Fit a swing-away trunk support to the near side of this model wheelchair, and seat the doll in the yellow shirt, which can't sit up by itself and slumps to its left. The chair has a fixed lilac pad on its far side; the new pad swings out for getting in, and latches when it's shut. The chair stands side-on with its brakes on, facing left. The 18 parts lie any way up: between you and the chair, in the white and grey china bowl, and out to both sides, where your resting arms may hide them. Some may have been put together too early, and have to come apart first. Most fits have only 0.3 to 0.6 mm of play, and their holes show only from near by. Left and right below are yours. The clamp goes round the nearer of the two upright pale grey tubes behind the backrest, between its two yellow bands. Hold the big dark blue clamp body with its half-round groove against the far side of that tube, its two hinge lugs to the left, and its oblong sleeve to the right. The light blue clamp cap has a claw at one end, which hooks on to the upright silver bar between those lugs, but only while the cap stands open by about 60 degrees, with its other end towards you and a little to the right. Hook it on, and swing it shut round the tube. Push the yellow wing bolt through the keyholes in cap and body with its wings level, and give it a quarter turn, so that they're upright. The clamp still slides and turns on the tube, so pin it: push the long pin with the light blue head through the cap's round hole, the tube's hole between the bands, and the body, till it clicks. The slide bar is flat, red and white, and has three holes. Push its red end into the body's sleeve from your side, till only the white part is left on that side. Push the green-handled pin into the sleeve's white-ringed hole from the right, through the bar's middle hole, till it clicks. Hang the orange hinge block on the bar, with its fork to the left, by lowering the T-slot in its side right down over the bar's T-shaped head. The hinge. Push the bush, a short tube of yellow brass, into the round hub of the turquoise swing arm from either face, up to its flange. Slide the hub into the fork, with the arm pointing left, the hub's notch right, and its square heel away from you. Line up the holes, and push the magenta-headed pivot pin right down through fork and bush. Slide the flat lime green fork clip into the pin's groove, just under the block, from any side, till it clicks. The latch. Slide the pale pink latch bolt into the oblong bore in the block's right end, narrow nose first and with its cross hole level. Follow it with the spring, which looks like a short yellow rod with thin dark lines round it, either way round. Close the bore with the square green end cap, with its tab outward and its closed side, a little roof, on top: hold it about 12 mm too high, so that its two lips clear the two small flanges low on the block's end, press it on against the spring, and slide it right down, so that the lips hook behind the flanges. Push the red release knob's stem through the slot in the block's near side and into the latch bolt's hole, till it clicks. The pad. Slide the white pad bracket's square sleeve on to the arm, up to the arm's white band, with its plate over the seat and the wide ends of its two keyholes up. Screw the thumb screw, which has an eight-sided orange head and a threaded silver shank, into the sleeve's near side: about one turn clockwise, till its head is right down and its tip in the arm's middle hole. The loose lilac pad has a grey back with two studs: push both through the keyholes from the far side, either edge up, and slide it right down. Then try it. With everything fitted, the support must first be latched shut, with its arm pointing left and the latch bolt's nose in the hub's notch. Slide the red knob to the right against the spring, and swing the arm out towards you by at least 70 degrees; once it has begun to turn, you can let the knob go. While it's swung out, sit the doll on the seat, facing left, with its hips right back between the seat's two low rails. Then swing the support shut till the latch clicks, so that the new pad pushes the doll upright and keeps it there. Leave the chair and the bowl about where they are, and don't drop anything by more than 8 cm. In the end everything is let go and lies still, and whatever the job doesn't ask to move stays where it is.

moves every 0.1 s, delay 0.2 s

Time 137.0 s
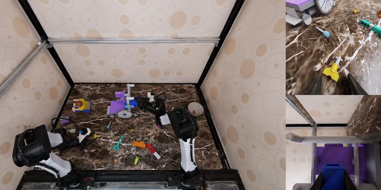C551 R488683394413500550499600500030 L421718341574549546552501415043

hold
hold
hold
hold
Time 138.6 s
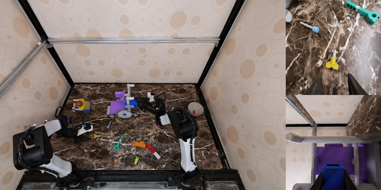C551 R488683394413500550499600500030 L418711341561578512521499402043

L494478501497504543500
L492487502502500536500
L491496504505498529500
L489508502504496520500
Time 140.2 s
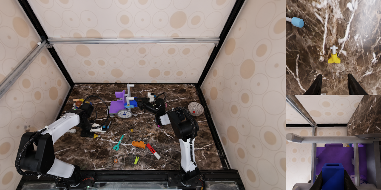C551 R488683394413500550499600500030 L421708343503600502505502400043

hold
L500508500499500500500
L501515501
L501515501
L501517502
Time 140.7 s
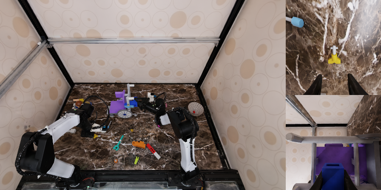C551 R488683394413500550499600500030 L421709343502600502505502400043

L501515503499500501500
L501515503
L500514502
L500512502
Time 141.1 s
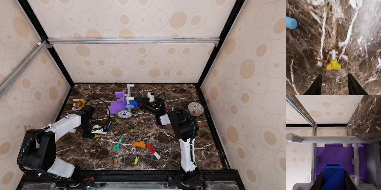C551 R488683394413500550499600500030 L421713343502600501505501400043

L500511502
L500511502
L500511501
L500509500
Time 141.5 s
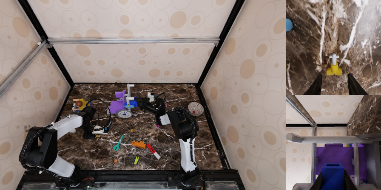C551 R488683394413500550499600500030 L421716343502600501505501400043

L500506500
L500504500
L500504499
L500504499
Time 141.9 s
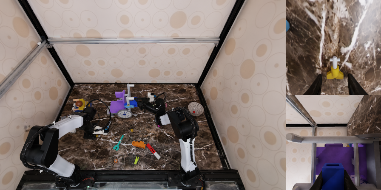C551 R488683394413500550499600500030 L421718343502600502505502400043

L500504499
L500503499
hold
hold
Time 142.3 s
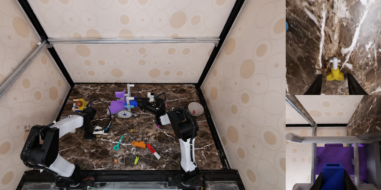C551 R488683394413500550499600500030 L421719343501600501505501400043

hold
L500500500499500500495
L500500500499500500495
L500499500500500500490
L500498501500500500490
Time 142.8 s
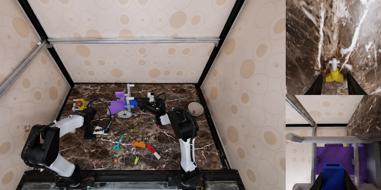C551 R488683394413500550499600500030 L421719343501600500505500400039

L500498501500500500490
L500498501500500500490
L500498501500500500490
L500498502501500500490
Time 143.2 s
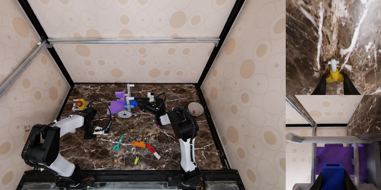C551 R488683394413500550499600500030 L421719343501600500505499400027

L500498502501500500495
L500499501500500500495
L500499501500500500495
L500499501500500500505
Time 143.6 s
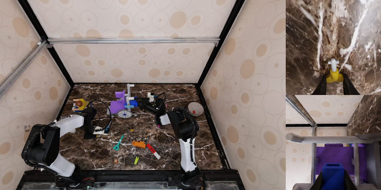C551 R488683394413500550499600500030 L421719343501600500505499400027

hold
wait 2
L501487500
L502474500
L522467502500496500500
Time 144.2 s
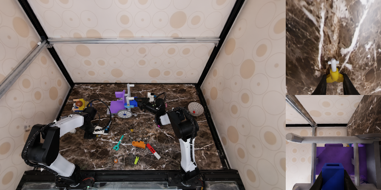C551 R488683394413500550499600500030 L421718343501600499505499400027

L541465501500492499500
L555477496499489499500
L556488491497485499500
L541508488496485500500
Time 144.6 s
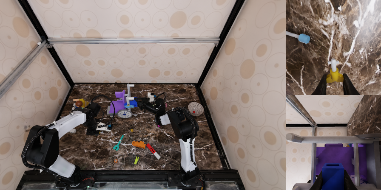C551 R488683394413500550499600500030 L432708346502600503505503400027

L528522490496486500500
L512526494498489500500
L505527498499492499500
L502519500500495499500
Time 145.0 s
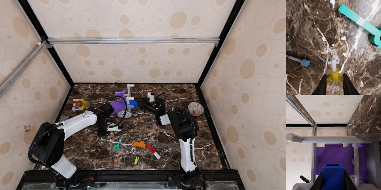C551 R488683394413500550499600500030 L444711343501600499515499401027

L502512501
L502507501
L501506499
L501506498
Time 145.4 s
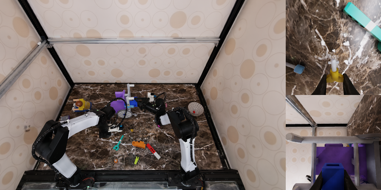C551 R488683394413500550499600500030 L444714343501600500519500402027

L500506498
L500505498
L501503499
L501502499
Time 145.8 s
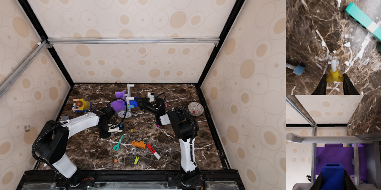C551 R488683394413500550499600500030 L444715343501600500519500402027

hold
hold
hold
hold
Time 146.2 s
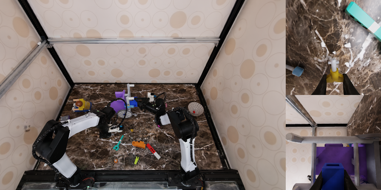C551 R488683394413500550499600500030 L444715343501600500520500402027

L500503499499501500500
L501506499499502501500
L501507499499502501500
L501508500499503502500
L501508501499504502500
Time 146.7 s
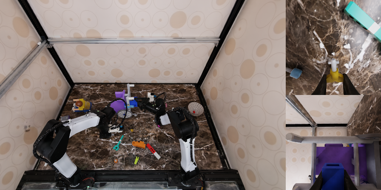C551 R488683394413500550499600500030 L444717343501600498519498402027

L501507501499504502500
L500504502500503501500
L500500503501503501500
L500500503501503501500
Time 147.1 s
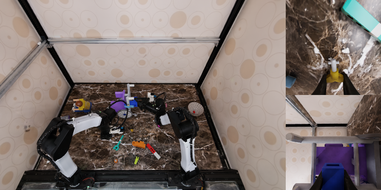C551 R488683394413500550499600500030 L445719342499600496518496402027

L500500503
L500500503
L500500503
L500500502
L500500502
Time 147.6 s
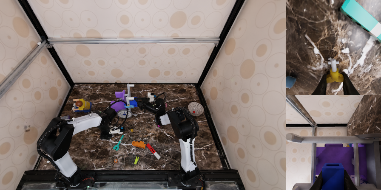C551 R488683394413500550499600500030 L445719342499600496517496401027

L500500502
L500500502
hold
hold
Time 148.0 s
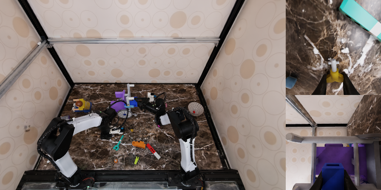C551 R488683394413500550499600500030 L445719342499600496515496401027

L500500501501499500514
L500500501501499500510
L500499500501499500506
L499499499
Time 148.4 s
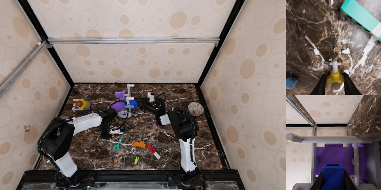C551 R488683394413500550499600500030 L445720343499600497515497401034

L498499498
L499499498
L499499498
L499499498
L499499498
L499499498
L499499498
L499499498
L499499499
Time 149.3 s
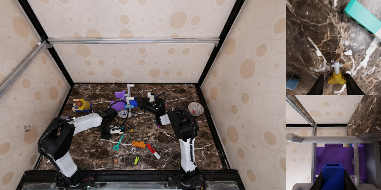C551 R488683394413500550499600500030 L445720343499600498516498401037

hold
hold
hold
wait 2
L500486500
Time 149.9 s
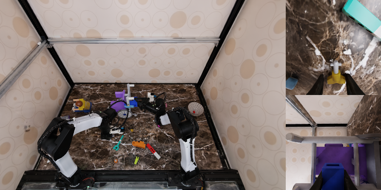C551 R488683394413500550499600500030 L445720343498600497516498401037

L501473501
L495467501500500488500
L489467502500498476500
L481480497501499464500
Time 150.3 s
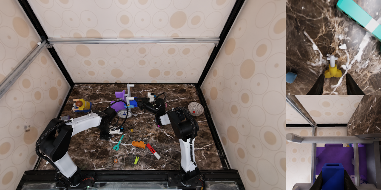C551 R488683394413500550499600500030 L444716342499600497516497401037

L481493491502503457500
L489501488505508453500
L497500494510511450500
L500493501515510450500
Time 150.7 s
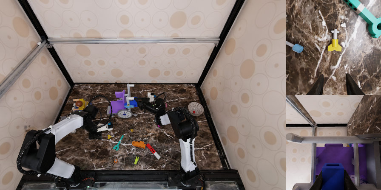C551 R488683394413500550499600500030 L433711339528596498524491403037

L501489504519508450500
L505489508521504455500
L509489510523500459500
L519492512519500471500
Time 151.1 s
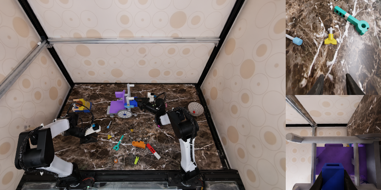C551 R488683394413500550499600500030 L427712337570571506520488403037

L523495514516500481500
L521498514512500489500
L518499513508500492500
L511497512505499493500
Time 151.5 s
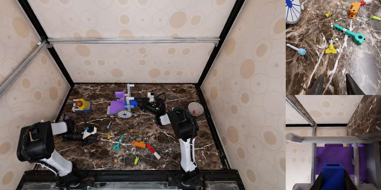C551 R488683394413500550499600500030 L431713338583555513518496402037

L507496510504498494500
L504496507502498494500
L504496504501499495500
L504495504501500495500
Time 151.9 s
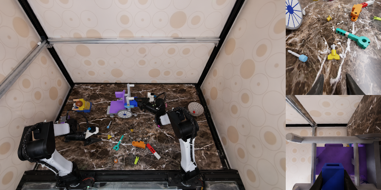C551 R488683394413500550499600500030 L434713340583553516519500402037

L504496504501500495500
L504496503501500496500
L503498503501500497500
L501499502
